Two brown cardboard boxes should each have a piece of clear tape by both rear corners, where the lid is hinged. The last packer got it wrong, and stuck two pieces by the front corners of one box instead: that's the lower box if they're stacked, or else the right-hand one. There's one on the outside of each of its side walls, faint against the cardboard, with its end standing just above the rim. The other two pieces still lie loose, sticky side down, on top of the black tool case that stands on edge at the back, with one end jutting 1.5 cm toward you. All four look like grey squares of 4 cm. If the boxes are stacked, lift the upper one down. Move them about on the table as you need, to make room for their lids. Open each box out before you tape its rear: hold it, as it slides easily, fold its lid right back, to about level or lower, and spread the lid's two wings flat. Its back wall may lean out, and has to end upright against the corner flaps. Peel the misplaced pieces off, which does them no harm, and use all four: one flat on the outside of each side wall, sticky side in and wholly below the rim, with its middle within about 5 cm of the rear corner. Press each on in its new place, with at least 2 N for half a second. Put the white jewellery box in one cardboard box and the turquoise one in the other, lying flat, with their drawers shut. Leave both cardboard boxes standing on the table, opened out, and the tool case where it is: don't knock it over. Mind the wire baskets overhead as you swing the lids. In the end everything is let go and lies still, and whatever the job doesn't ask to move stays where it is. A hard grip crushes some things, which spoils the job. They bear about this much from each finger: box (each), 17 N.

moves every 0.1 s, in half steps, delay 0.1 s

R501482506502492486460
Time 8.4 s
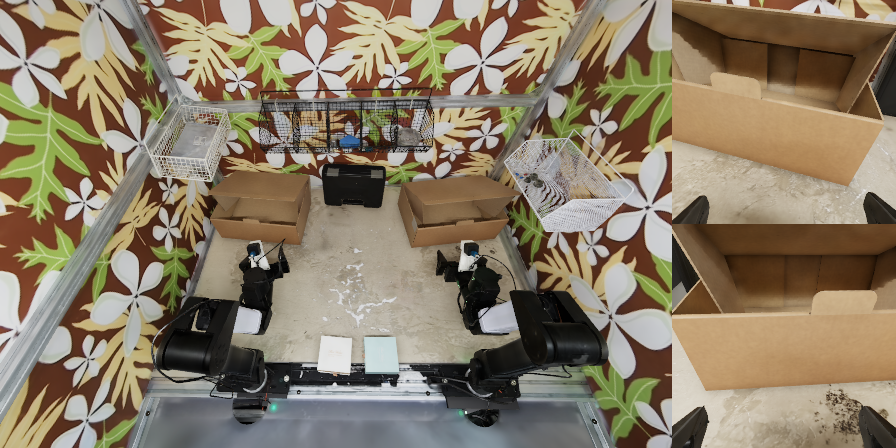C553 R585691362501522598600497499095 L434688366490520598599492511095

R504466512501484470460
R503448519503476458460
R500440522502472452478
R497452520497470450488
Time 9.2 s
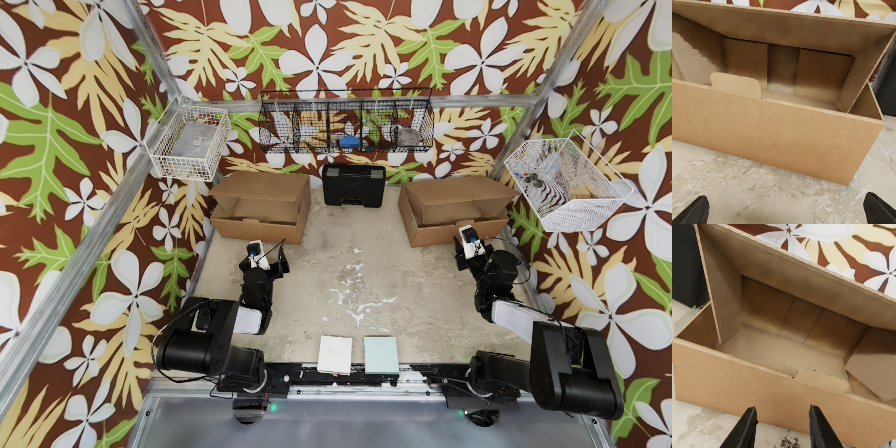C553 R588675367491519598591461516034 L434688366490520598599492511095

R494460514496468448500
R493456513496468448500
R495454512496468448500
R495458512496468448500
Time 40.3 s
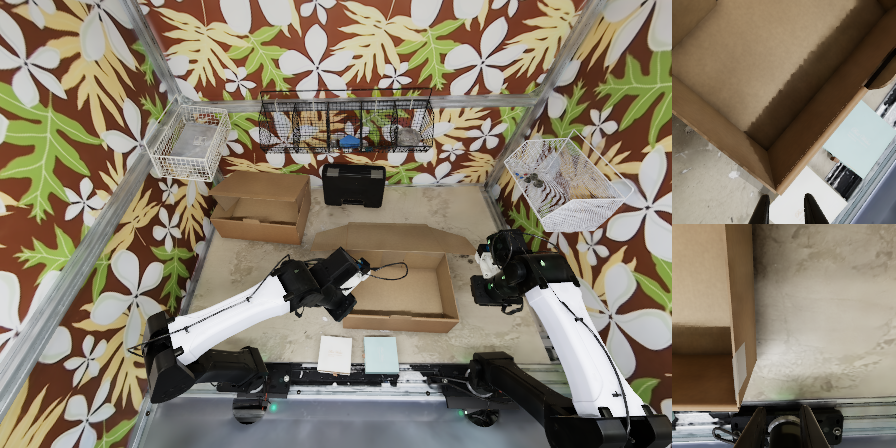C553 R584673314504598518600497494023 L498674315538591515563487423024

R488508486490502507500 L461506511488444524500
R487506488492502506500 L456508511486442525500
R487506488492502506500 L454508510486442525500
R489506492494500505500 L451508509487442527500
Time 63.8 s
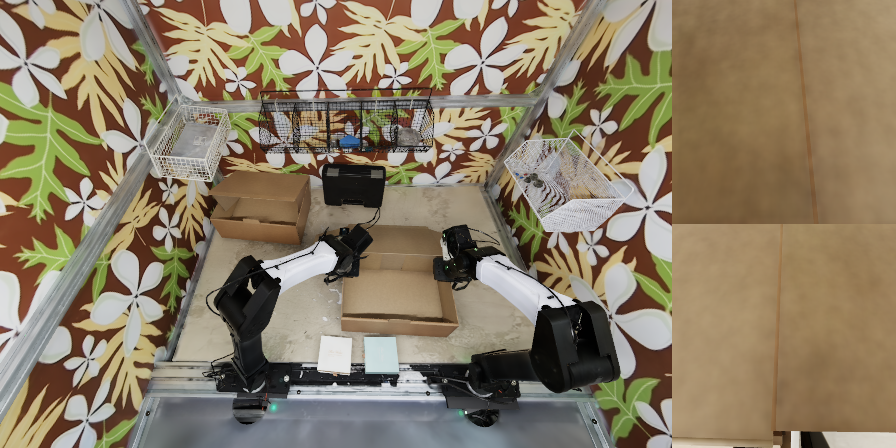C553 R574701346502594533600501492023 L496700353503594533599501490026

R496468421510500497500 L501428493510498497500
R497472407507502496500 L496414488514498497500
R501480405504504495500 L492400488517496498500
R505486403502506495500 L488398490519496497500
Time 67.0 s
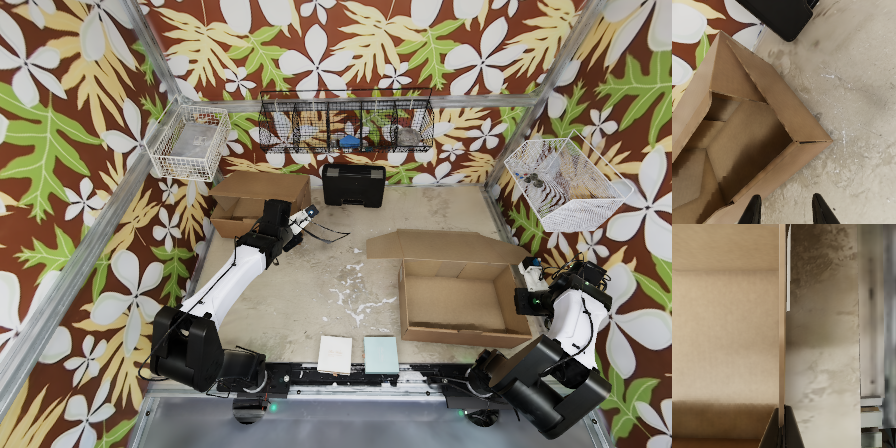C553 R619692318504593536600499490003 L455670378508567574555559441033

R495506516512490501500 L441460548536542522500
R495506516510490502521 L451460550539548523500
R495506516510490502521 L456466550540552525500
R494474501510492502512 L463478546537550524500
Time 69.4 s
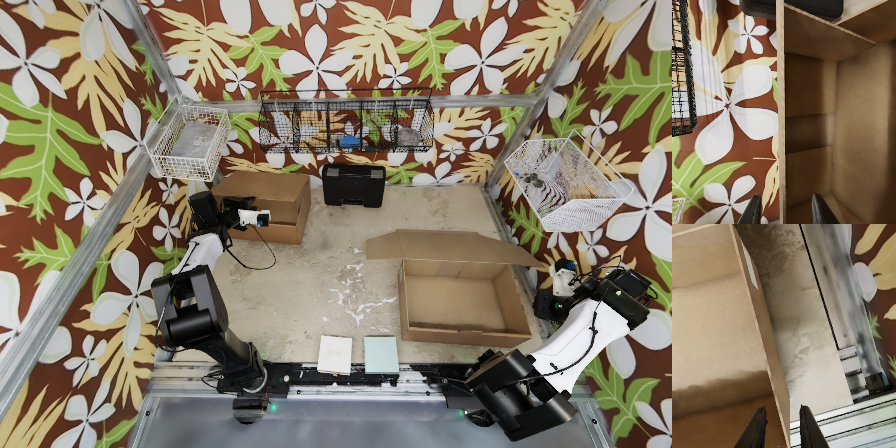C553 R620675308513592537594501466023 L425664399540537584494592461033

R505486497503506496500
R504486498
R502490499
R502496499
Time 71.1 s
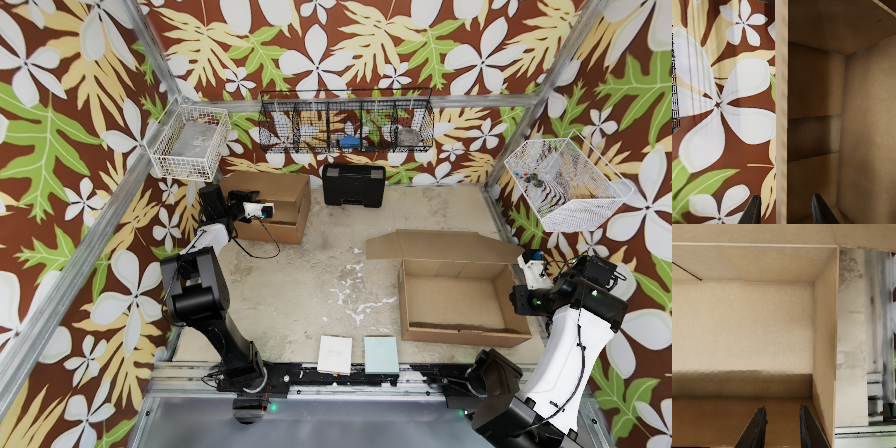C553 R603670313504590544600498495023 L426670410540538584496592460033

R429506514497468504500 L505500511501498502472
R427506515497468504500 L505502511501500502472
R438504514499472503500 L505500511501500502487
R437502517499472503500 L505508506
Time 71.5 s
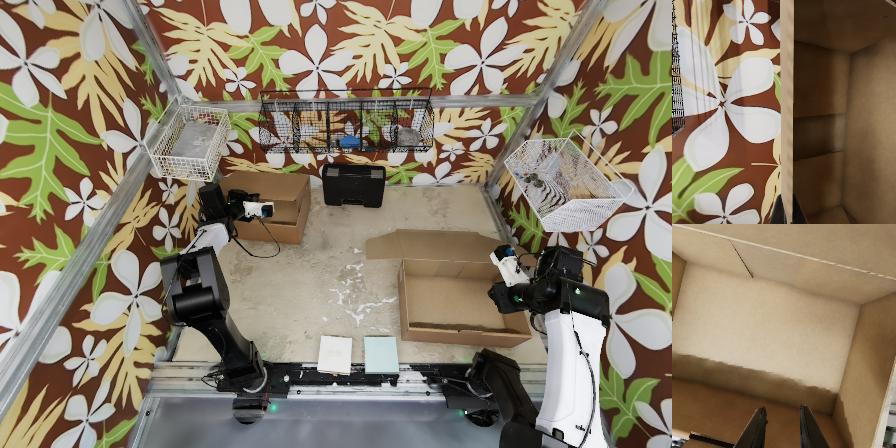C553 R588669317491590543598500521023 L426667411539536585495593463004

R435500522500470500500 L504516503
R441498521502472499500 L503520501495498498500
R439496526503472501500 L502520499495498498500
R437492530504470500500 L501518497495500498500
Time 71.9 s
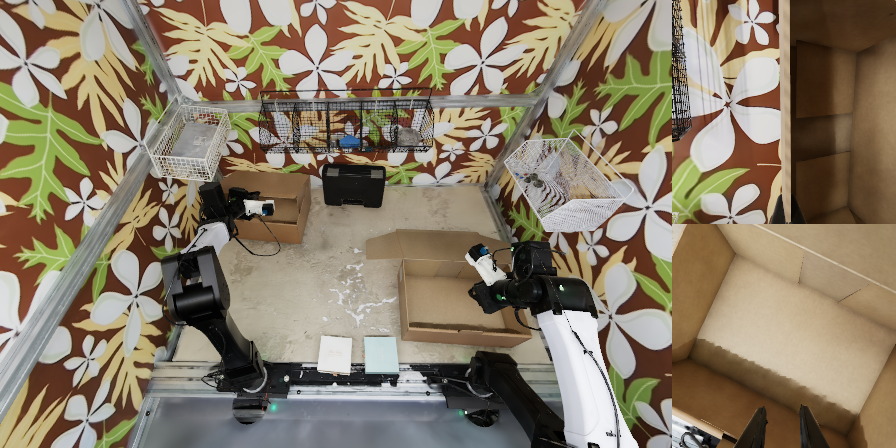C553 R578670318484590539593501537023 L426667412539535585495593464004

R439490529507472501500 L502516495493500499500
R439490526507474501500 L505516466493500499500
R439490522508476503500 L508518436493498499500
R430488522508470503500 L511518407493498499500
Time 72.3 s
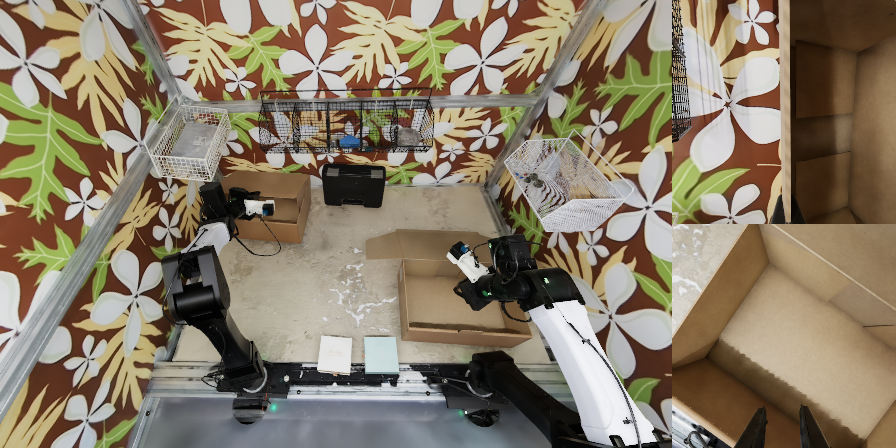C553 R569669320477590537586501551023 L426668411538535585495593464004

R447492520506480504500 L509510421493498499500
R444492517507480505522 L509506421493500499507
R433490514507476505522 L514506417490500498500
R417488509510468506511 L516504400490498498500
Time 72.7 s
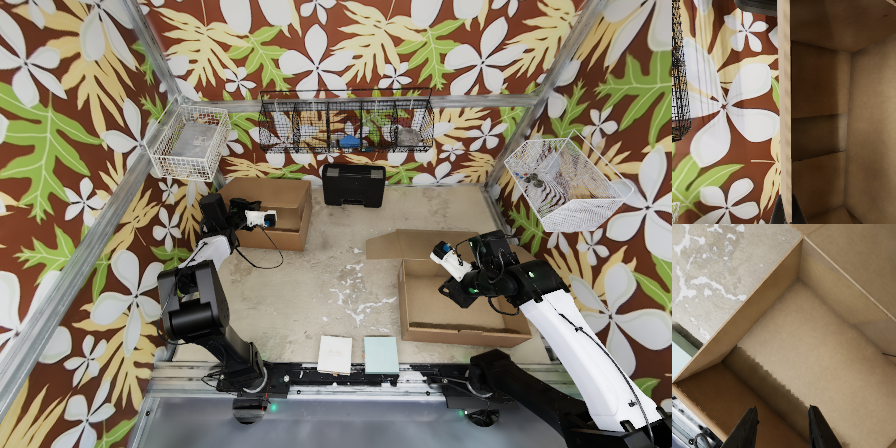C553 R560669321471590533578502562039 L428669400537536585495593463004

R410488508509468509500 L523496396487498500500
R409490506510470511500 L528490400484496499500
R406488505510470511500 L531486403482494500500
R401486504511470512500 L538484407478494500500
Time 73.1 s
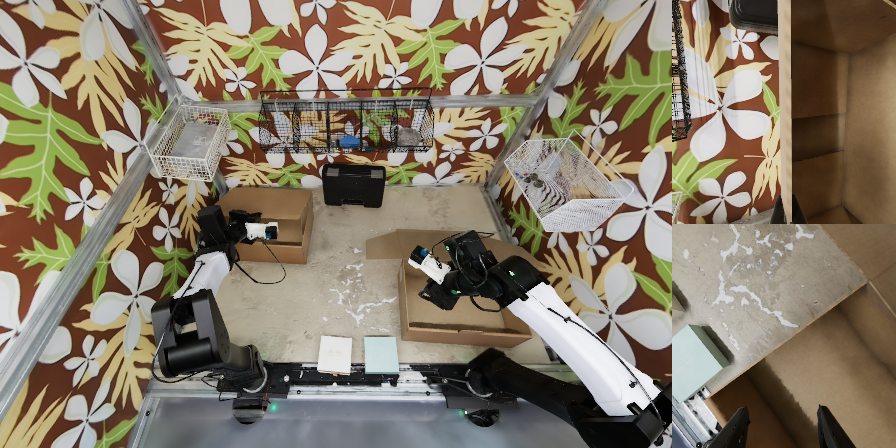C553 R547669320463589528565503576044 L431667386535540585496591459004

R398484503510470515500 L545484407475494499500
R397486501510470515500 L546484409472492498500
R425486502509478513500 L530494431477492498500
R421484500507476514500 L528490432475492499500
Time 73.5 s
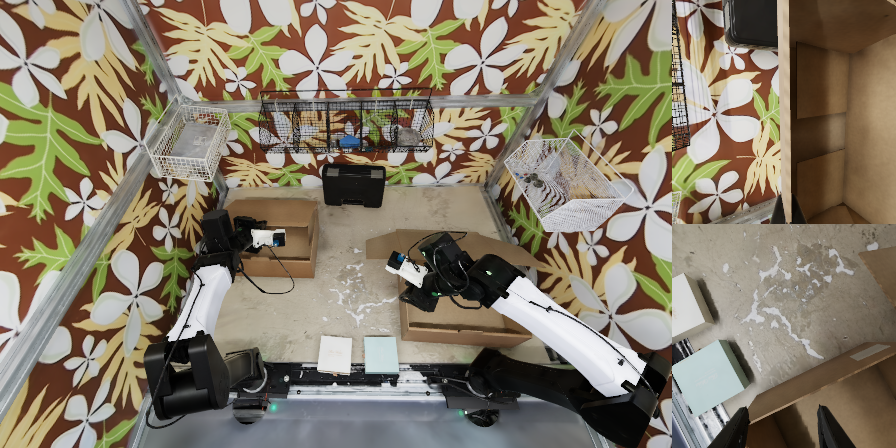C553 R533669318456587524551503586044 L439662375533547582496587451004

R413484497507474514500 L527486430473490500500
R395484493508466516500 L536480417470490499500
R419488494507474514500 L526488428475492499500
R419486494505474515500 L518486435475492499500
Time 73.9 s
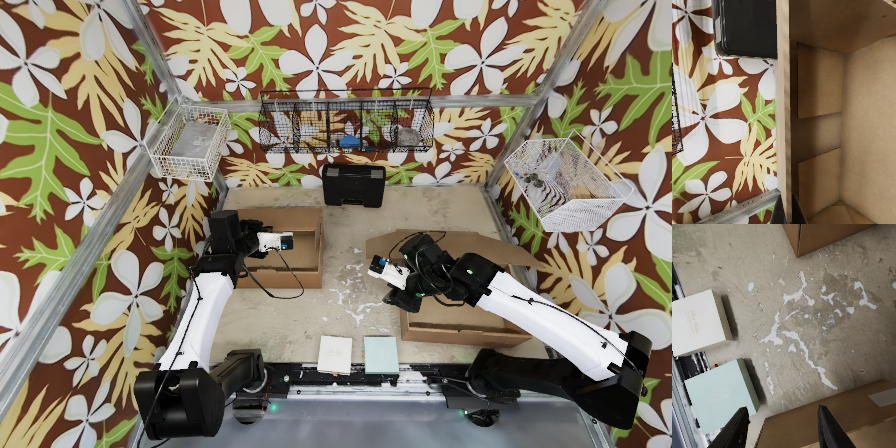C553 R520668317450585518539503592044 L446658365530556577497581442004

R410484492507470514500 L516484438472492498500
R393484487508462516500 L519478432469492500500
R416488489507470514500 L515486441473494500500
R419486490507470514500 L508486446472494498500
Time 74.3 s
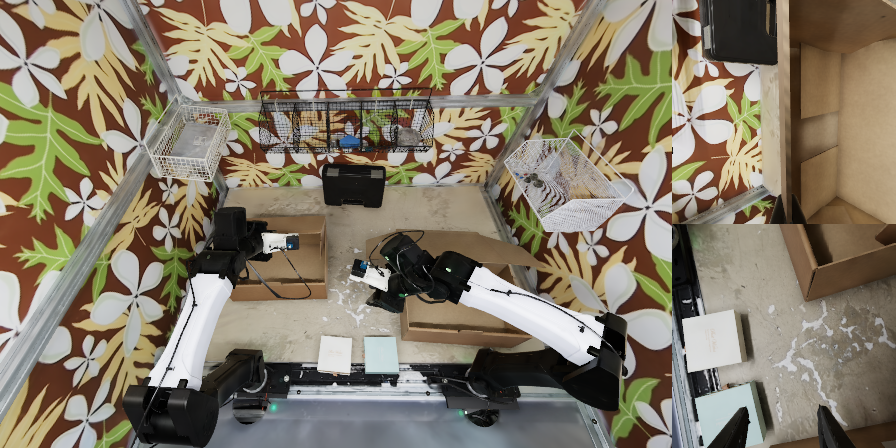C553 R509668316445582513527503596044 L449654360527565571499574433004

R413484488508468516500 L502484452469496500500
R393484485508460516500 L505478453464496500500
R416490485505468515500 L505486457470498499500
R418502485505472513500 L504486455470498499500
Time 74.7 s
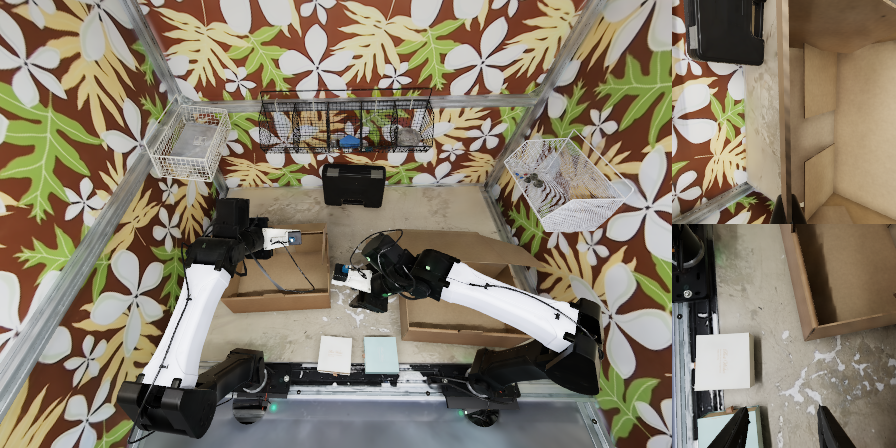C553 R497667315440580507514502599044 L450649357526573563501565424004

R418510485505474513500 L501482454466500499500
R405516486505474513500 L502478456462500499500
R427512488504478512500 L502488461470502499500
R439514491505484511500 L503498458479504499500
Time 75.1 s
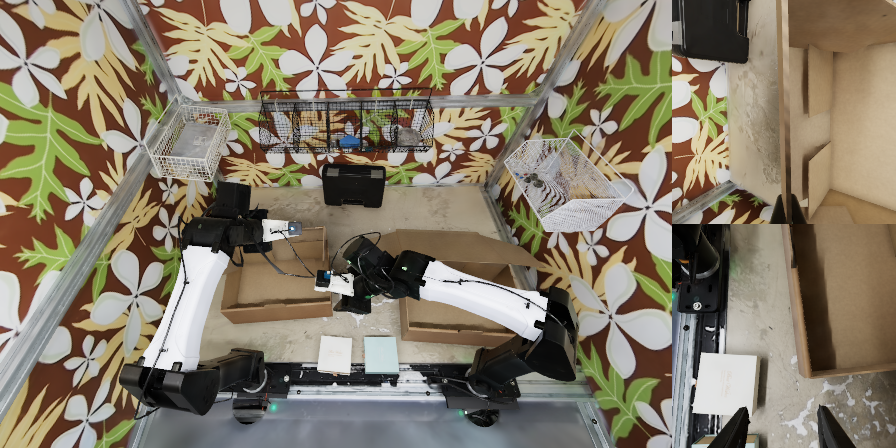C553 R488671313439579501505502600044 L451645356524581554503555416004

R449514492505490511500 L503506458487506500500
R447518493505490509500 L504504464491506500500
R452524493502492508500 L503506467491506500500
R460524496503494505500 L503504467491506500500
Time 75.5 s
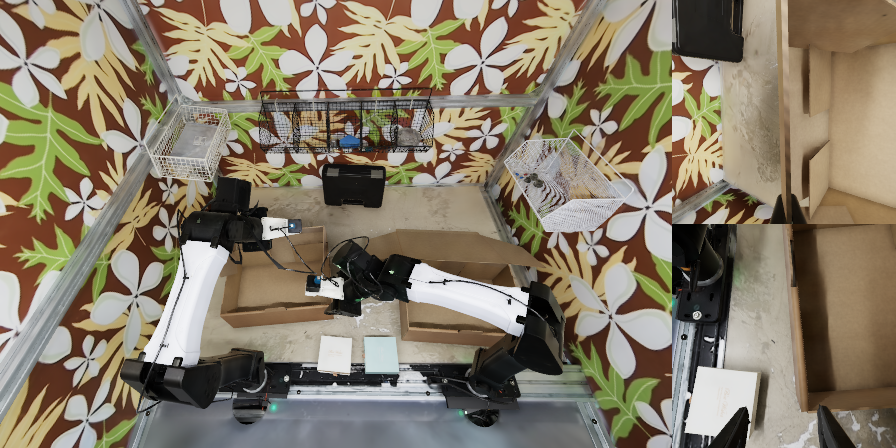C553 R483674313437578500502501600044 L451645355524581553504554416004

R464516496504496507500 L502506470491506500500
R468516494503496505500 L502506472493506499500
R470518495503496505500 L501506479495504498500
R473524496 L501506488
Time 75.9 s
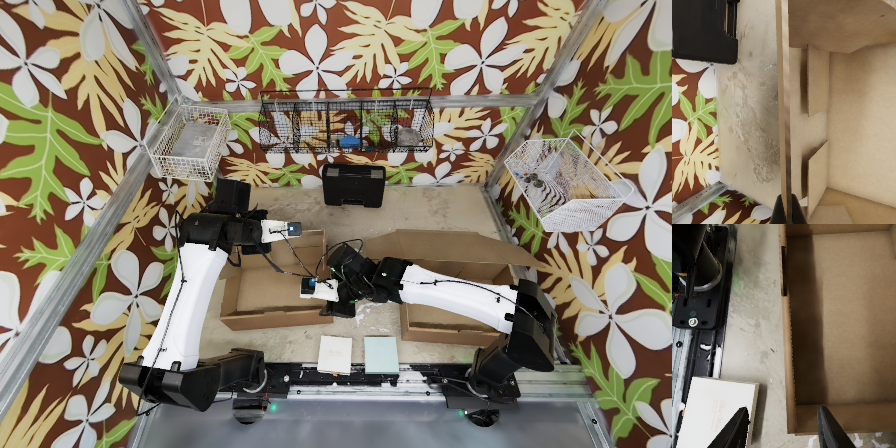C553 R479676313436577500500500600044 L451645352525583551502552414005

R473524496 L501506497
R477522494 L501506502
R483520493 L501506502
R487516493 L499506503
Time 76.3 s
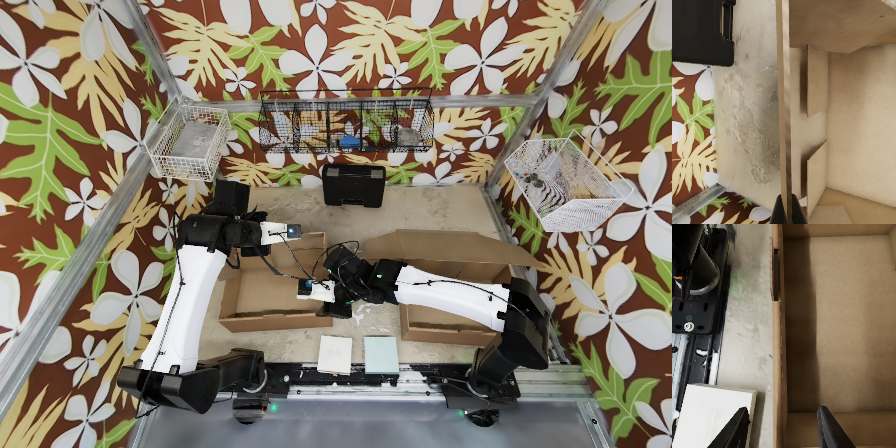C553 R477677313435576500500500600044 L451645351526583550502551414005

R490514494 L501506502
R490514494 L501506502
R490516494 L501506502
R492516493 L501504502
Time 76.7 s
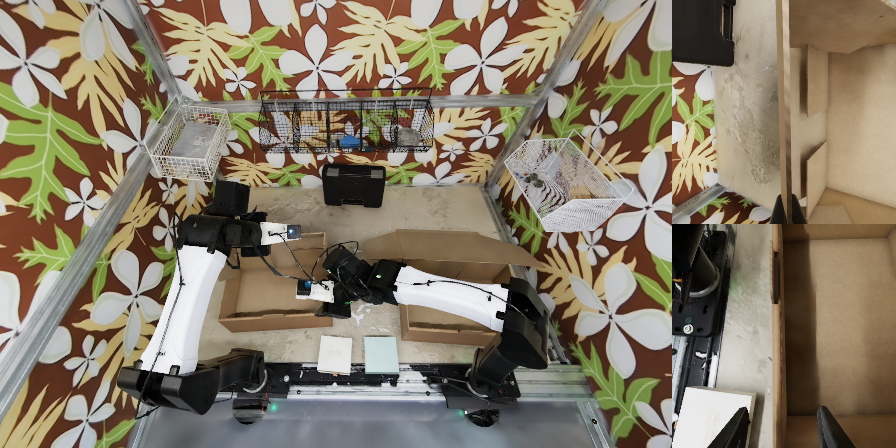C553 R476677313435576500500499600044 L451645351526583550502552414005

R495512496 L503504501
R499506498 L503504501
hold
hold
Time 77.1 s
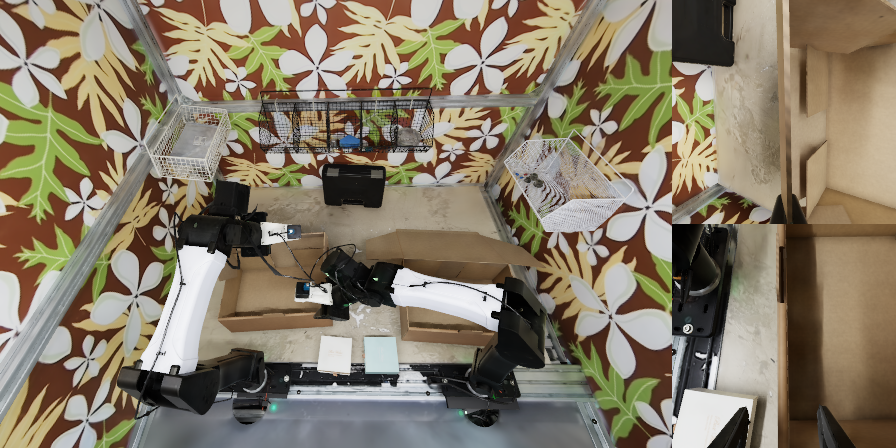C553 R476679313435576500499499600044 L451645351526583550502552414005

hold
hold
R483522497499500498495
R464544496499498498495
R448562495
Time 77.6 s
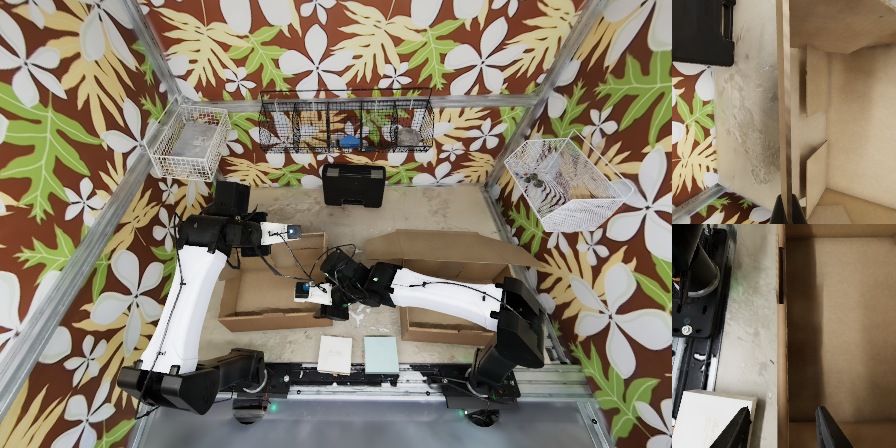C553 R474682312435576500499500600040 L451645351526583550502552414005

R439564495
R453532501503498505468
R468500507503500510468
R480476510504500512484
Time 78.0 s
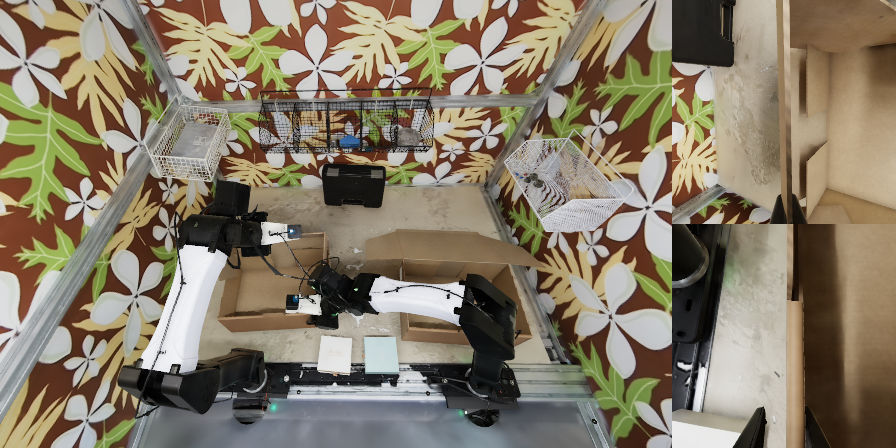C553 R469694311439579498498501600010 L451646351526583550501551414005

R480472506504500512500
R480472506504500512500
R480472506504500512500
R483472506503498510500
R483472506503498510500
R483474506503498510500
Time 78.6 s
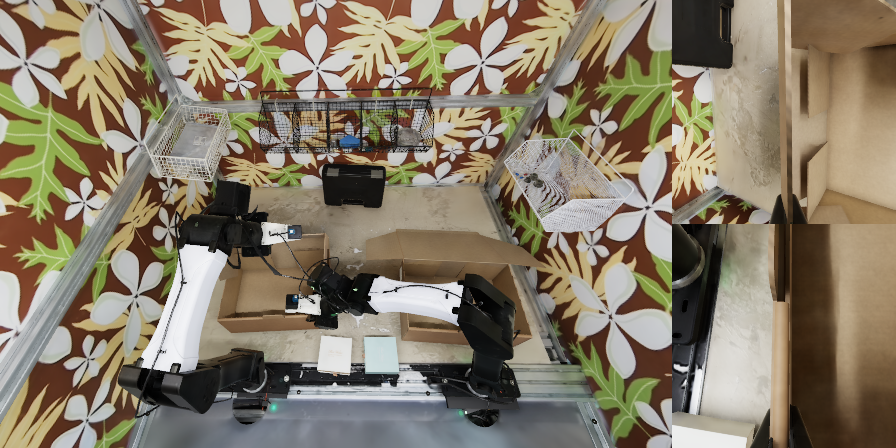C553 R469693311439579498498501600010 L451646351526583549501551414005

R485474505503498510500
R486478503503498510500 L501484484491496500500
R488480504502498508500 L504472469482494500500
R488482504504498507500 L503460453473492500500
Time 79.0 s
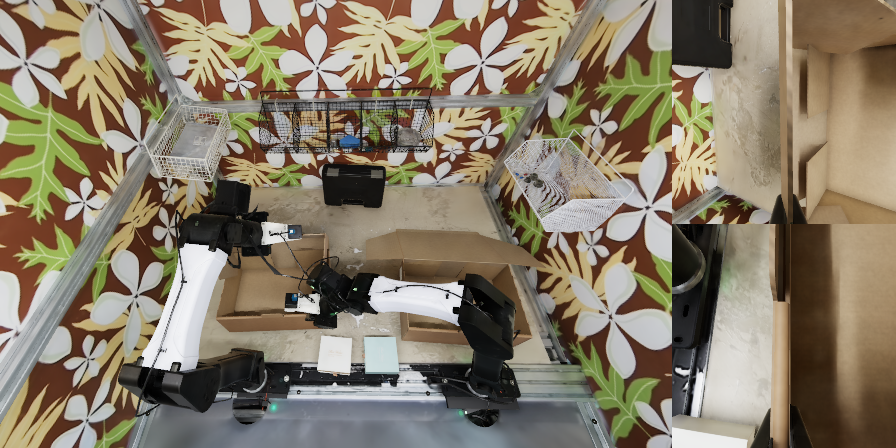C553 R468692311437578497498502600009 L451645351525584548501549413005

R492486506505498504500 L509454439468490498500
R497494508505500502500 L510466454475492495500
R500496509507502501500 L509480478481494494500
R502498508504502500500 L509492487489494492540
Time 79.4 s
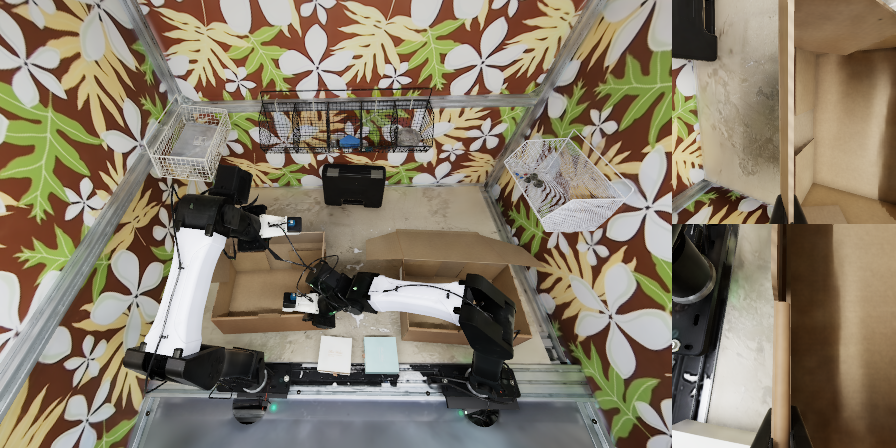C553 R467691310436576496497503600009 L451639349522589540501541409005

R502500508 L509494487491496491540
R505502502 L506484499504498494540
R510508497 L505472518516500496536
R512508494497500495500 L504470529521500498527
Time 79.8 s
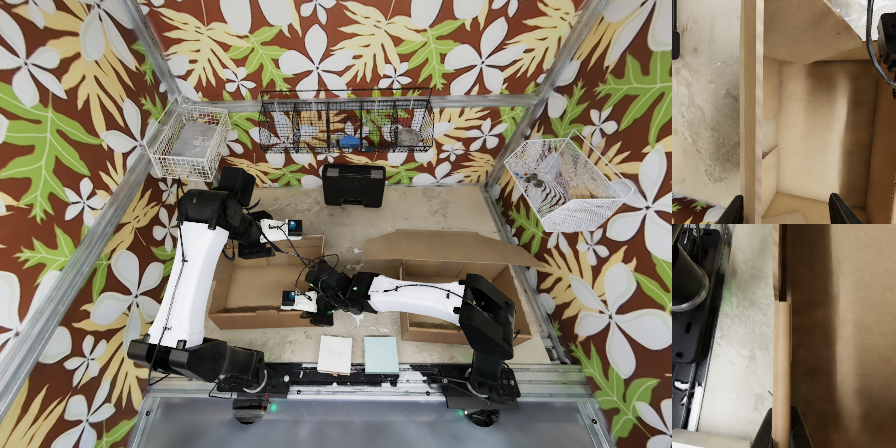C553 R465689312434575499498499600009 L452643342524594526505526404062

R512508494497500495500 L502468535524500499509
R512508494497500495500 L502468535527500500500
R511508495497500495500 L501470533524500499500
R511508495 L501476529521500501500
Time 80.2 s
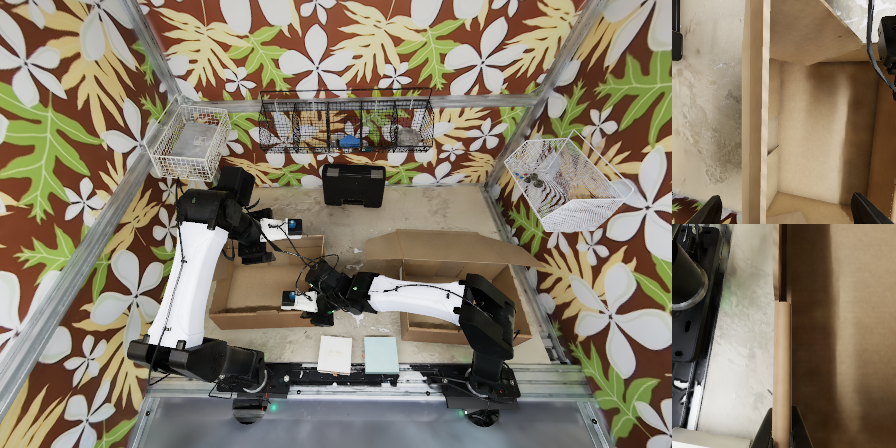C553 R466690312434575499498499600009 L452642343524593528505528404080

R507506496 L494472523527496509500
R505502497 L489470519532490515500
R504502498 L485470514537484519500
L479476515538480521500
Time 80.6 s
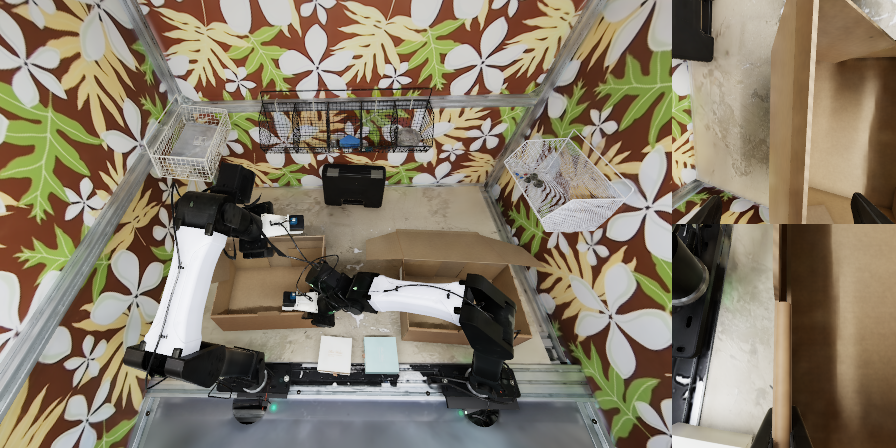C553 R466690312435576498498500600009 L453636346520588544504544410080

R502504499 L474484520537476524500
R502504499 L473484527535474525500
R502504499 L472482541536472522500
R502504499 L471478553534472518500
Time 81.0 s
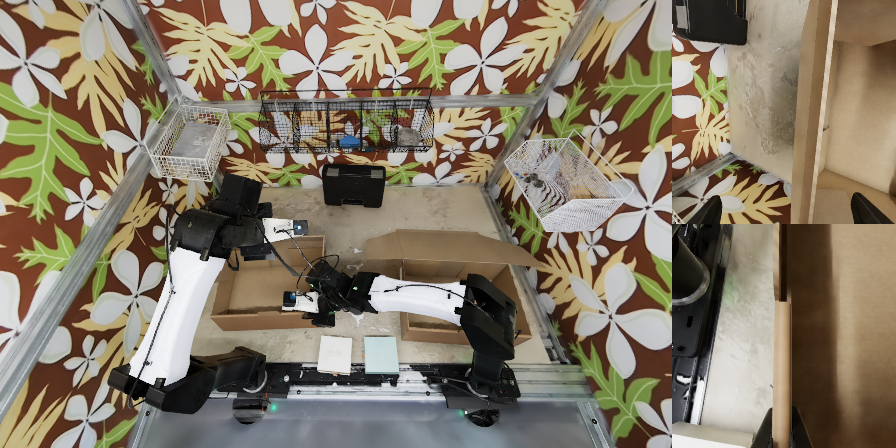C553 R467690312435576498498500600009 L451633348508580560505559420080

L471480575528474510500
L477480586521478503500
L484484591514482497500
L486486574512486496500
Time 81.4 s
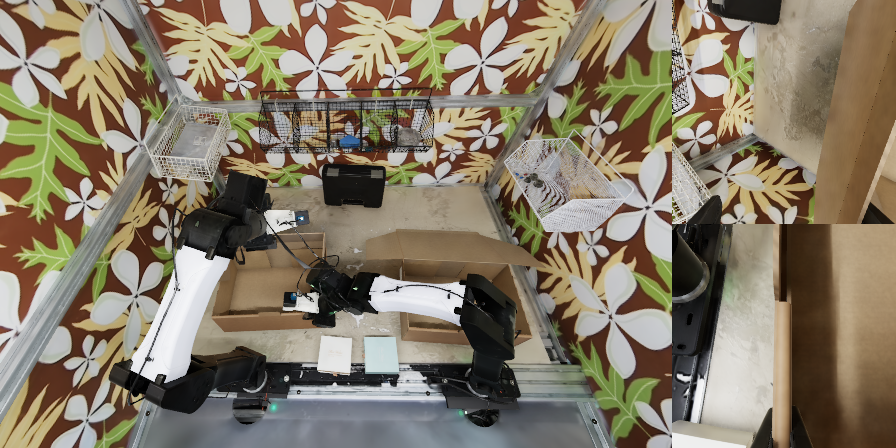C553 R467690311436576498498500600009 L449631357500574567510567426080

L488482565512488496500
L489482553512490496500
L489482553511492495500
L491488549509492495500
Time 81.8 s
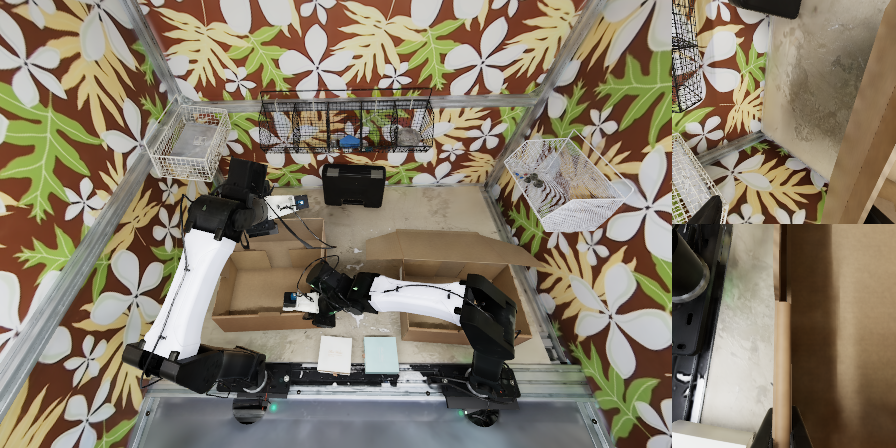C553 R467690311436577498498500600009 L448629364498572569513569429080

L492490542507494496500
L492492538505494497500
L493494535505494497500
L490494534505494497500
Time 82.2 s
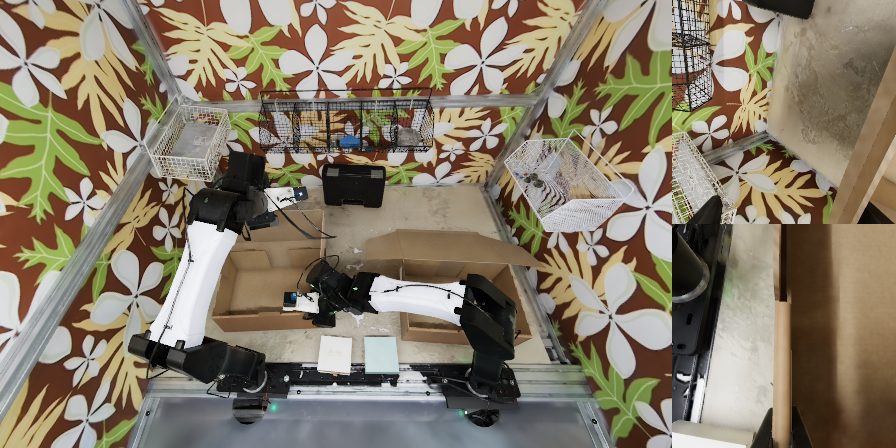C553 R467690311436577498498500600009 L448628368498571571515570431080

L490494534505494497500
L491494531505494497500
L493496526505494497500
L493498522505496497500
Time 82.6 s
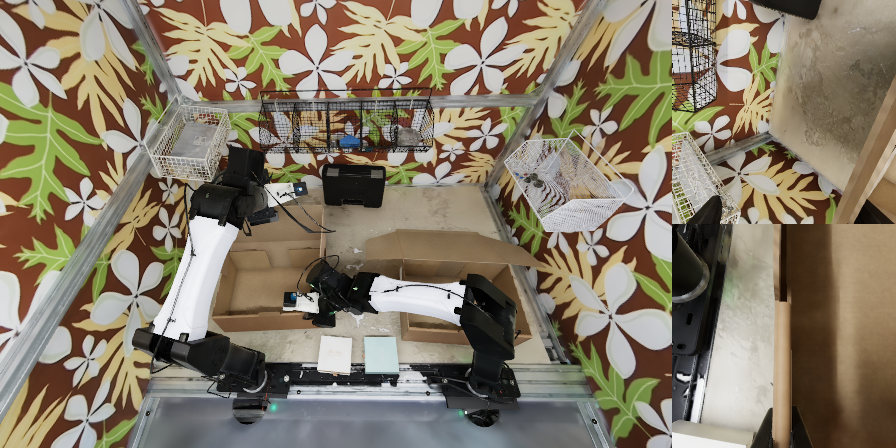C553 R467690311436577498498500600009 L448628371498570571516571431080

L494498519504496498500
L493498517504496498500
L493500517
L492500515
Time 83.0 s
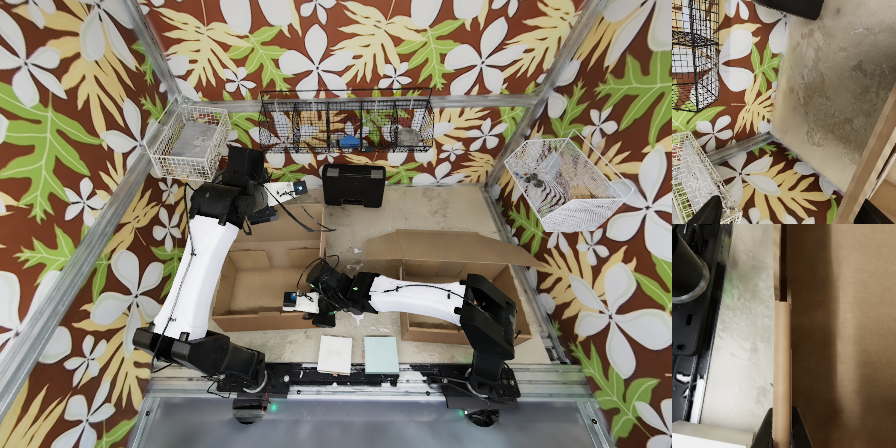C553 R467690311435576498498500600009 L448627372498570572517571432080

L494500514
L496502509
L498502505
hold
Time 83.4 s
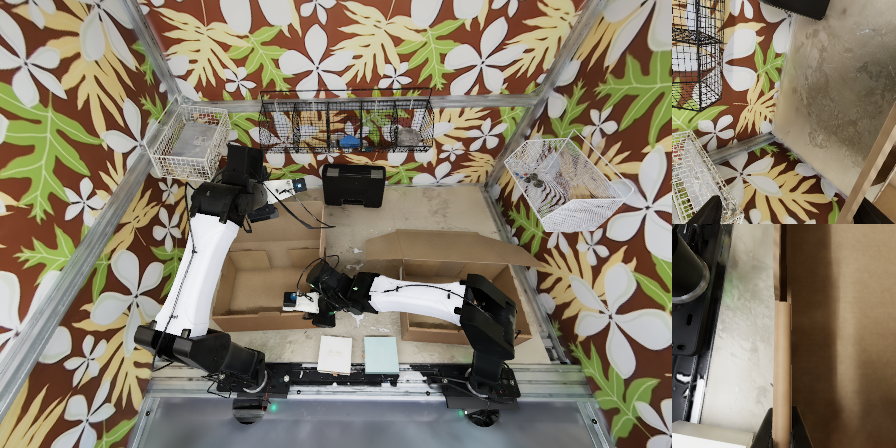C553 R467690311435576498498500600009 L447627374498569573518572433080

hold
hold
R499500498500500500521
R500500500500500500521
R502504499499500498512
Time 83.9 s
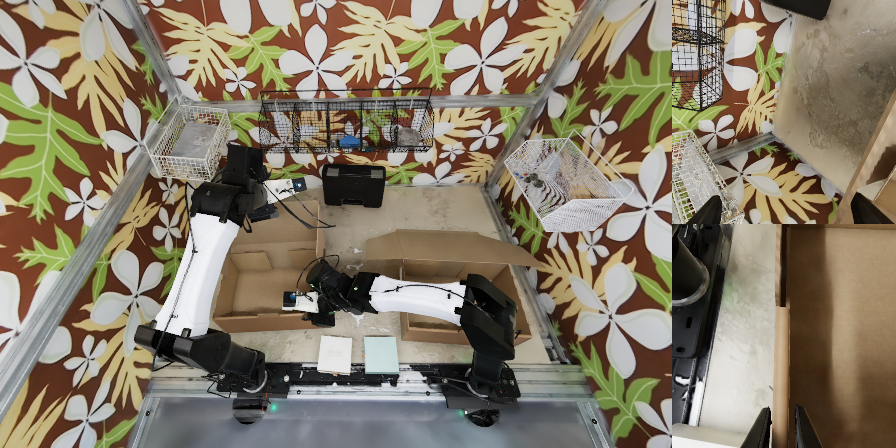C553 R466688312433574499497498600029 L447627374498568573519572433080

R509514495496502493500
R511520495495502491500
R511520495495502491500
R509518495495502491500
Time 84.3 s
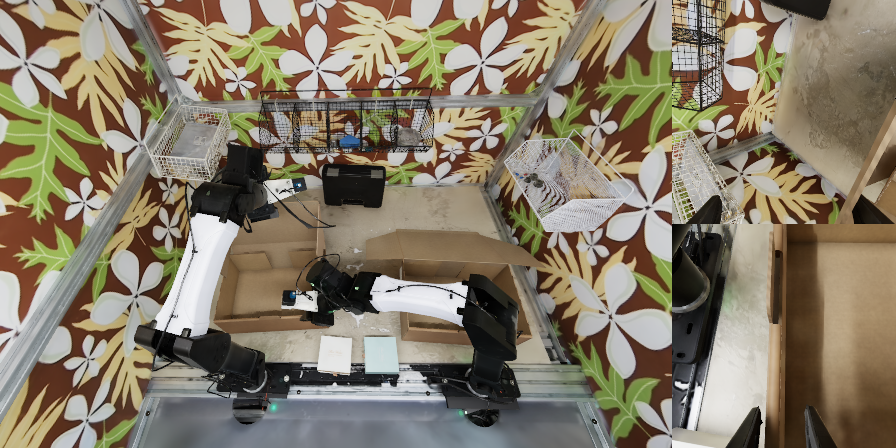C553 R466688312433574499497498600029 L447627374498568573519572433080

R507516496496502493500
R513484498497502495500
R520452499
R523422502
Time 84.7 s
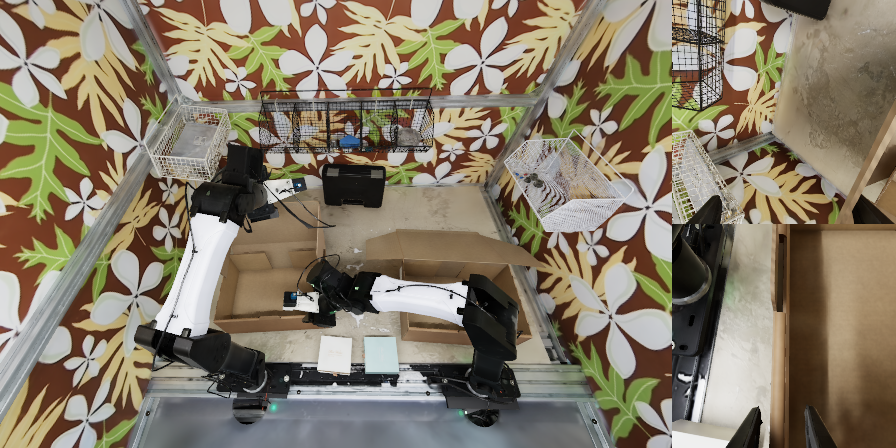C553 R467689311436576498497500600029 L447627374498568573519572433080

R520422503
R524422508497502508540 L497506468495502498460
R534436514493504508540 L498510438489504497460
R541438519488506508540 L497510410486506494480
